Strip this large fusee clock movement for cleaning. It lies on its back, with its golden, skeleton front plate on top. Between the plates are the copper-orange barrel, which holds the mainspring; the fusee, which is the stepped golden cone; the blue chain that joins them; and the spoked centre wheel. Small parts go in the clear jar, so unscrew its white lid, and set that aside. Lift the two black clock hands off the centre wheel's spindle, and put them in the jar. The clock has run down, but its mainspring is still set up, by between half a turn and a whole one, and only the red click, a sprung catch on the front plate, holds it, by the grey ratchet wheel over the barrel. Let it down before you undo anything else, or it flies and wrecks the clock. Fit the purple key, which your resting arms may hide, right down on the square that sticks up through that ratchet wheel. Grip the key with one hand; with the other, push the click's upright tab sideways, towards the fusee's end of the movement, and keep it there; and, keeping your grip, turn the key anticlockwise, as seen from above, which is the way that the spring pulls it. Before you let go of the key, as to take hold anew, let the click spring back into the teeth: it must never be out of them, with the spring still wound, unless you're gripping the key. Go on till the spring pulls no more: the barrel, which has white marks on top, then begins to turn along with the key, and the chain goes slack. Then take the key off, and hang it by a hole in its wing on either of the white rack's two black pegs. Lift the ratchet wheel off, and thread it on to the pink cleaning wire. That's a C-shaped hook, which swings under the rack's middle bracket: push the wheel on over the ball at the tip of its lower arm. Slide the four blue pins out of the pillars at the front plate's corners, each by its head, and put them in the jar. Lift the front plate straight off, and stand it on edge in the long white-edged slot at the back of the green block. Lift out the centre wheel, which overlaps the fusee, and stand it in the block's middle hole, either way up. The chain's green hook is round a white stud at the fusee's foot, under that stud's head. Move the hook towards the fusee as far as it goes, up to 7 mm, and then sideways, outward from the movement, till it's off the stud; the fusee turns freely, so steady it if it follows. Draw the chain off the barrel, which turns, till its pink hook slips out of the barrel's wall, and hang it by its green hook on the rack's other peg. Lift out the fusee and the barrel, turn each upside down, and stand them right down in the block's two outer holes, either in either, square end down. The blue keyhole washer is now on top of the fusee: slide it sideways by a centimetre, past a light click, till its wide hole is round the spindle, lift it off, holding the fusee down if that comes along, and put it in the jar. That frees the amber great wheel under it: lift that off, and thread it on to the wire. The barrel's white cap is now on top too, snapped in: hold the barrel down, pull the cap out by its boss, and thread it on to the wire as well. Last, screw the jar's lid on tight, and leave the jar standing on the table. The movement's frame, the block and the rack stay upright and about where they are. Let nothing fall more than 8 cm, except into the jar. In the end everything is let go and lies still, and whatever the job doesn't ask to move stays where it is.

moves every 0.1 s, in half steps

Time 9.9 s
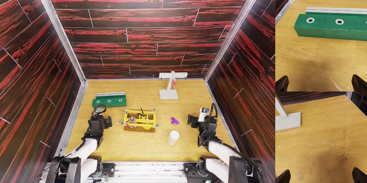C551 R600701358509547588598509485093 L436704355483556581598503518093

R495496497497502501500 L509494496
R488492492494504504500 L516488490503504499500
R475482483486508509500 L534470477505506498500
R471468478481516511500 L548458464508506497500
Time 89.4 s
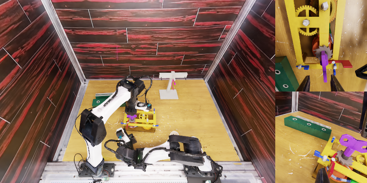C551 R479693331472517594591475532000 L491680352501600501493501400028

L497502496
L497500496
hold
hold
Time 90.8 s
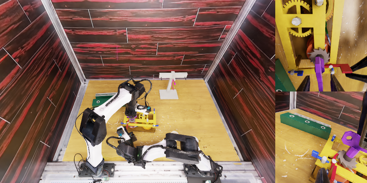C551 R479697335473518595591473531000 L490686350498600498493497400028

R490494506 L502508501506500496500
R488492505 L500510500506500496500
R490492506 L497512496
R491492504 L498506499506500496500
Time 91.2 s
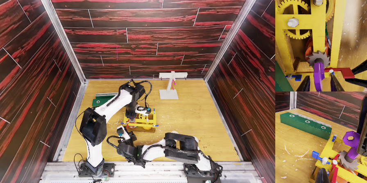C551 R479698336473518594591473531000 L490690350498600497493497400028

R490490502 L500498500506500496500
R493490501 L500494500507500495500
R492490503 L498492499506500496500
R491490500 L498492499506500496500
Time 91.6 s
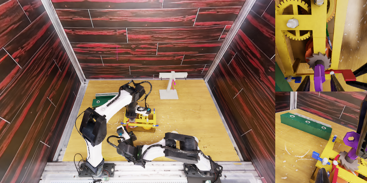C551 R478698336472518594591474532000 L490690350498600498493497400028

R493492501 L498490499506500496500
R496494500 L498490499506500496500
L498490499
L500494500
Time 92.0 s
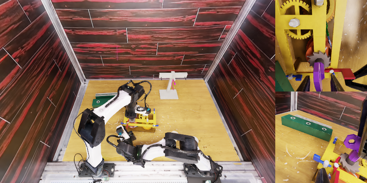C551 R478697336472517594591475532000 L490689350500600500493500400028

hold
hold
hold
hold
hold
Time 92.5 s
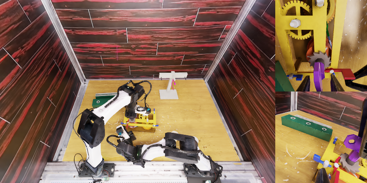C551 R478697337472517594591475532000 L490689350500600500493500400028

L498502499499500502472
L498502499499500502472
L498500499499500502490
L496502498499500502495
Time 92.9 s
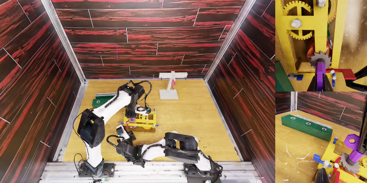C551 R478697336472517594591475532000 L491689350500600501493501400006

L496500498499500502495
L496502498499500502495
hold
L496502498
L498502499
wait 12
R503500499
hold
R506500496
R509500496
R514502494
R522502493
R526500493
R525492495
R526484498
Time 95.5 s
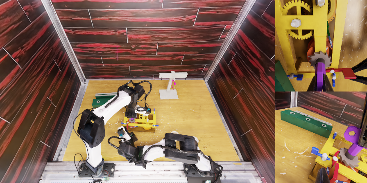C551 R480700336472519594590472533000 L490689350500600501493501400006

R525478499502502505500
R522472500503504508500
R520470501503504508500
R517470502503504508500
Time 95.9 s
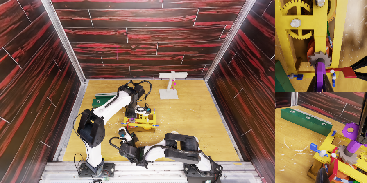C551 R481701335471520594590471534000 L490689350500600501493501400006

R517470502503504508500
R514470503503504508500
R514470503503506508500
R514470503503506508500
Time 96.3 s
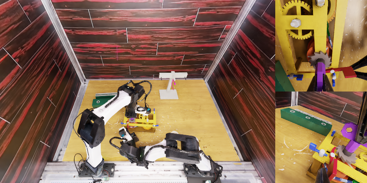C551 R482700335471520594590472534000 L490689350500600501493501400006

R512472504503504508500
R510480503504504506500
R508494502503504504500
R507502504
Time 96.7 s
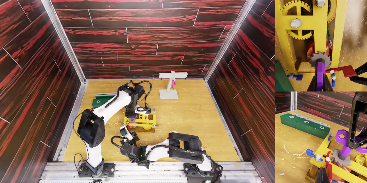C551 R482696335471518594591475533000 L490689350500600501493501400006

R505504503
R504506502
R502506501
R502506501
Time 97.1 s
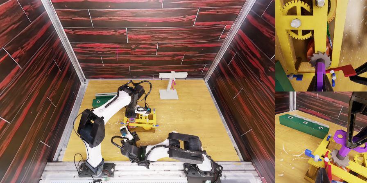C551 R483696335472517594592475532000 L490689350500600501493501400006

R500506500
R500506500
R500506500
R500506500
R500506500
R500506500 L498502499500468500495
R500506500 L498502499498434499495
R500506500 L498502499498406499495
R500506500 L498502499498392499495
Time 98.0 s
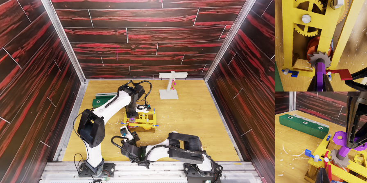C551 R483696335472517594592475532000 L490689350500600501521501402006

R500506500 L498502499498384499495
R500506500 L499502497498380499495
R500506500 L499502497498378499495
R500506500 L499502497496378498495
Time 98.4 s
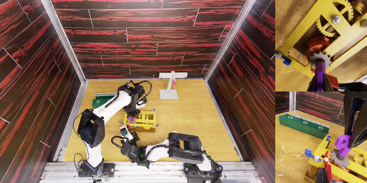C551 R483696335472517594592475532000 L490689350500600501570501428006

R500504500 L499502497496378498495
L499502497496378498495
L499502497496378498495
L499502497496378498495
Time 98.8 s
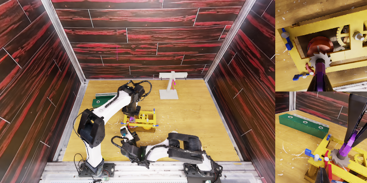C551 R483696335472517594591475532000 L490689350500600501597500478006

L500502496497376496495
L502502496497376496495
L502502496497376496495
L502502496497376496495
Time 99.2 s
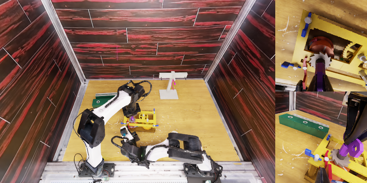C551 R483696335472517594591475532000 L490689349500600501594500535006

L502502496497376496495
L504502497497378496495
L504502497497378496495
L504502497498378495495
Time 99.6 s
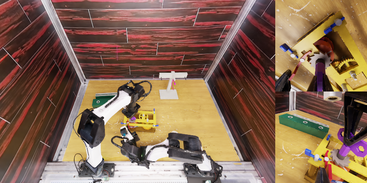C551 R483696335472517594591475532000 L490689349500600501560500580006

L504502497498410495495
L505502498497442496495
L505502498497470496495
L505502498499484497495
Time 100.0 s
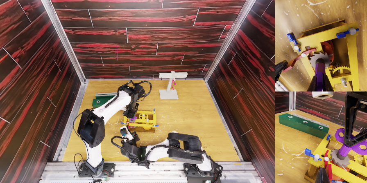C551 R483697335472517594591475532000 L490689349500600501534499594006

L505502498499490497495
L505502498499494497495
L505502498
L505502498
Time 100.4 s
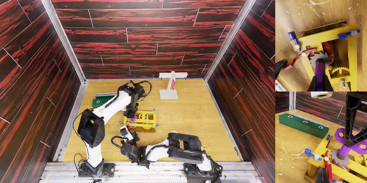C551 R483697335472517594591475532000 L490689349500600501531499595006

L504502500
L504502500
L504502500
L504502500
L504502500
R497500501 L504500500
R495500502 L504500500
R490500502 L504502500
R485498503 L503502499
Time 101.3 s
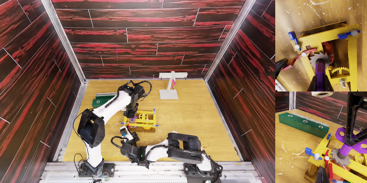C551 R483697335472517594591474532000 L490689349500600501530499595006

R479496505 L503500499
R479494505 L503500499
R481494506
R481492506
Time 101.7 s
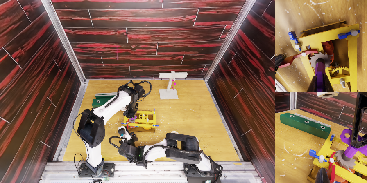C551 R480698336472518594591474532000 L490689349500600501530499595006

R481492506
R482492504
R487492504
R487492503
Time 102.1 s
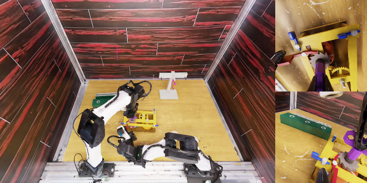C551 R479698336473518594591473532000 L490689349500600501531499595006

R488492501
R491492500
R491490500
R491490500
R491490500
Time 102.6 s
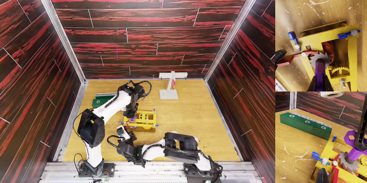C551 R479698337473518595591473531000 L490689349500600500531500595006

R492490498
R492492498
R495494497
R496496498
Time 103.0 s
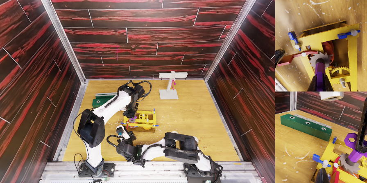C551 R478697337473517595591474531000 L490689349500600500531500595006

hold
hold
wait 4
L503500499499500497540
L503502499499500497540
